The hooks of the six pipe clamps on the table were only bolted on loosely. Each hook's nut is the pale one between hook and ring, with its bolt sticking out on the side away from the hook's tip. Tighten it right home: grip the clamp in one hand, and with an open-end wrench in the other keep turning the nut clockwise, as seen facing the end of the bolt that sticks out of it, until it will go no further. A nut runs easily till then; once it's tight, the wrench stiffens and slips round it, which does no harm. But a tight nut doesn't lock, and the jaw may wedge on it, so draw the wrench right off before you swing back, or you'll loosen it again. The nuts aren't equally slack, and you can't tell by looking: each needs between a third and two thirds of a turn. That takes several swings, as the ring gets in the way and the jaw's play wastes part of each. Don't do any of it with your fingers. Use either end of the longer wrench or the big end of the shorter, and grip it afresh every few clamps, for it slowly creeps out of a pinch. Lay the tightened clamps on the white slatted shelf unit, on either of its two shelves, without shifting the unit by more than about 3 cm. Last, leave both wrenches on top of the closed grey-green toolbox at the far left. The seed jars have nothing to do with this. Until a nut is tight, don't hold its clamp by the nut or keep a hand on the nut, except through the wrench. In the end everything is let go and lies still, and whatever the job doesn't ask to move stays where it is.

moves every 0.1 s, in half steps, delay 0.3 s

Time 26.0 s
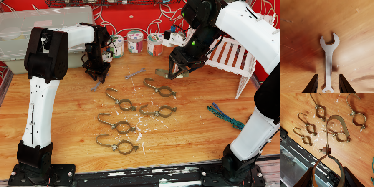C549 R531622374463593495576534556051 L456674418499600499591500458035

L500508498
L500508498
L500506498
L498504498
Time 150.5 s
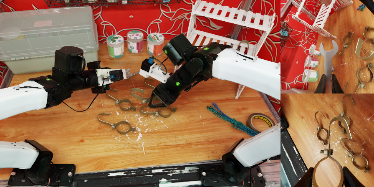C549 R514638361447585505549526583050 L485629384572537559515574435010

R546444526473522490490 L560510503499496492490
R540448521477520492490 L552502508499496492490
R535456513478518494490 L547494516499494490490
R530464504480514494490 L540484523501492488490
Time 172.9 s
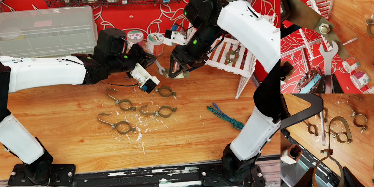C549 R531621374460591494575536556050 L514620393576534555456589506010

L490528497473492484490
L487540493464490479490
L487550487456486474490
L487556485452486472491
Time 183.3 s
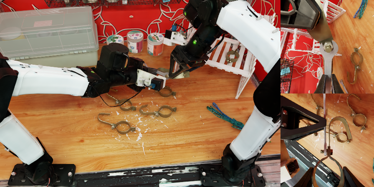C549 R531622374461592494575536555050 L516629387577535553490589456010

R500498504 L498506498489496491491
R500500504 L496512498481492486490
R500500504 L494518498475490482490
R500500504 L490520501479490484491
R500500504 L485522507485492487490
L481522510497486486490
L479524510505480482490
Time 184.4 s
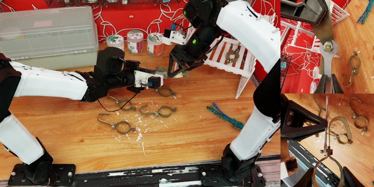C549 R530621375458591495573537557050 L514630387579528554504586450010

R510504497498504494490 L489536517467520531490
R510502495496504496490 L487536511482504519490
R511504491495502494490 L486538505500486502490
R511506489495500494490 L486538505504480498490
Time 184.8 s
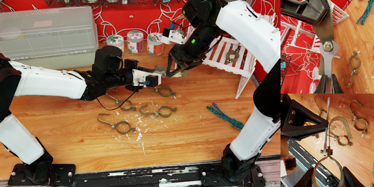C549 R529621376457590497573536558050 L514629388581532550500585447010

R509506493497500494490 L483536509502480500490
R506504500 L479534514498482506490
R502502504 L476534518496484506490
R502502504 L477534516496484506490
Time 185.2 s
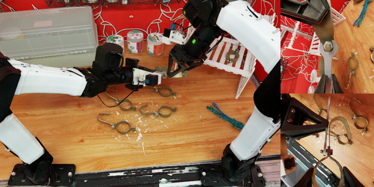C549 R529621374458591495574537556050 L515630387582532547498584446010

R502502504 L479532516496484506490
R502502504 L479532516495484508490
R504502502 L481532514495486510490
R504502500 L483532513495488510490
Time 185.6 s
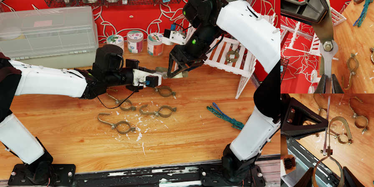C549 R530621374459591495574537556050 L515630387582531548500585447010

R504502496 L483530511495490510490
R502500494 L487528509495494508490
R490496497498500506490 L498512502
R482492505501498512490 L515496491500508498490
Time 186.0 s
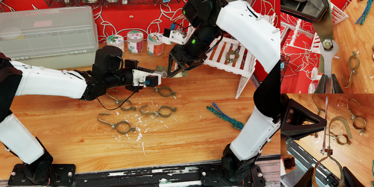C549 R531622375461592497575534557050 L513631388580531552501584447010

R479492506503498512490 L517490487500510496490
R479492506503498512490 L517490487500510496490
R481492507501500512490 L515488489500508496490
R488494505501500508490 L513488493500506496490
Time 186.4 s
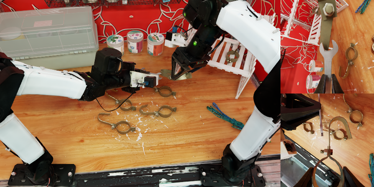C549 R533622374465594495577532555050 L510635391575536556501583445010

R492496503 L510488497
R496498502 L508488499
L506488500
L504488502
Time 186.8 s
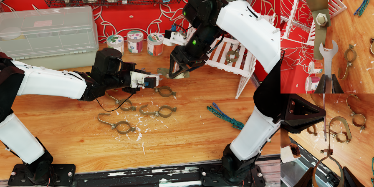C549 R531622374461592495575535556050 L511635390576536554500583444010

L502492502
L500496502
hold
hold
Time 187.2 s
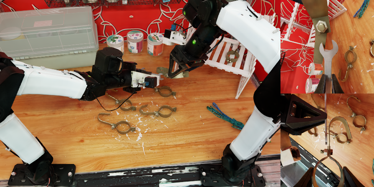C549 R530621375460592495575535556050 L511634389577535553500583445010

R506502504502502498490 L494496498
R511502507506506498490 L486494495
R523506518512514495490 L467486487
R536508525521524494490 L445478481498496498490
R548508530527530490490 L424472474494494496490
R551504534531532490490 L408476476490490497490
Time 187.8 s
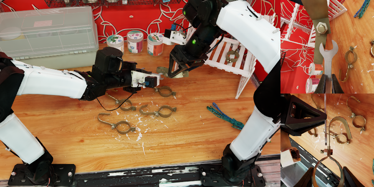C549 R530622375460592496576535555050 L511634389577535553501583445010

R545502536529530490490 L415490479488490499490
R547506542531534488490 L417498479484490499490
R550510546533536487490 L415502479480490498490
R543506540529530488490 L433512482480492500490
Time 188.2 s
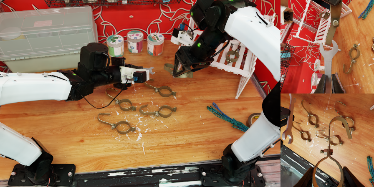C549 R536623378463592510583529548050 L502625387577530556507584446010

R546502546533534489490 L449516482482494503490
R550500550537538489490 L463524481482496503490
R560504555541544487490 L471526486486496503490
R565500560545548486490 L477520488490498503490
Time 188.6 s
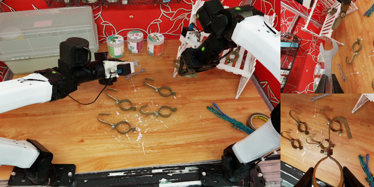C549 R541625382469592525590520539050 L491619386575529560513582444010

R567496564547550486490 L487520489492500503490
R567492566549552486490 L489522491494500503490
R569490568549552486490 L489520493
R571486568551552486490 L488516495
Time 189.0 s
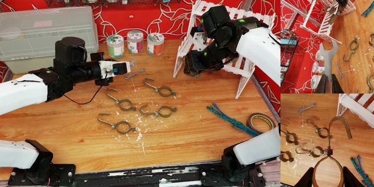C549 R548627386479588542596511525050 L488620385574532559513579441010

R573482568551552486490 L490516495
R573480566553554486490 L494512496
R575476566553552486490 L496508498
R575474564553552486490 L498504498
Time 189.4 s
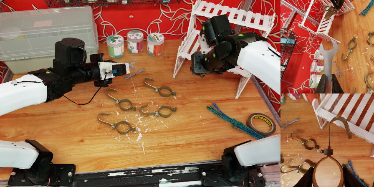C549 R555631392494581558600503506050 L487621385574533559513579439010

R576470574551548488490
R575470584549546488490
R573476594541538489490
R568482598533532491490
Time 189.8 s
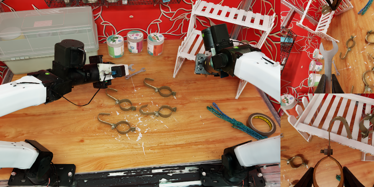C549 R563633399511570570599498486050 L487623384573534559513578439010

R557480583529524492490
R553472585529520492490
R547460588531518492490
R545454590531516492490
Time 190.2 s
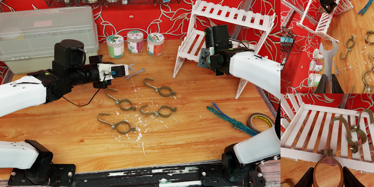C549 R572635411525562575596497471050 L487623384573534559513578439010

R542460580529514492490
R537464565525514492490
R534468555523512492490
R526466544521510492490
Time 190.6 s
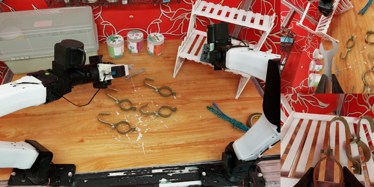C549 R578637422530558576594498465050 L487623384573534559513578439010

R523474532519510493490
R522482524517510493490
R520486522515510493490
R521488518515508493490
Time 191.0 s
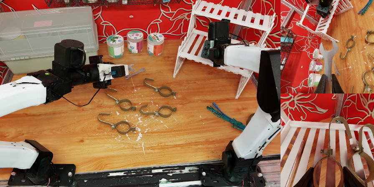C549 R580638428532554578593499463050 L487623384573534559513578439010

R521492512513508493490
R519494510513508493490
R518498505511508493490
R518502503509508493490
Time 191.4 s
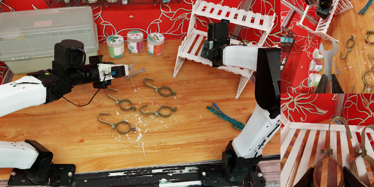C549 R581639430532553579593499462050 L487623384573534559512578439010

R518498503507508493490
R518494503509508493490
R518492503509508493490
R518492503508508495490
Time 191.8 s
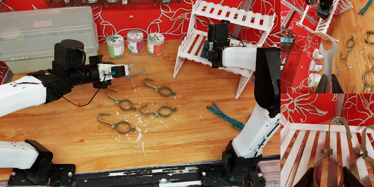C549 R581639431532552579593500462050 L487623384573534559512578439010

R518494501506508495514
R518494501506508495512
R516494501506508495510
R512500497502506494500
